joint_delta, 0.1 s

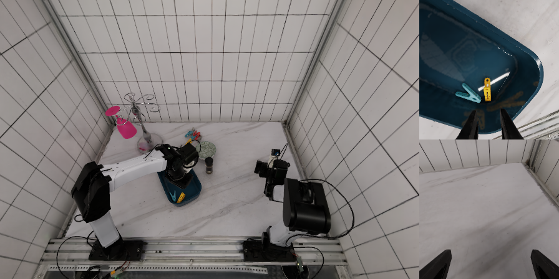R joints -10 89 22 41 -5 2, 376 -357 83, 89 -7 -44, -11 -99 -7, 93. L joints -46 102 80 -62 0 -15, 244 54 108, 7 -6 -100, -52 -85 2, 24. Camera -145 -74 870, 65 1 -76, 1 -100 -1

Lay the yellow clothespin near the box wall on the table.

L495486487471499495501
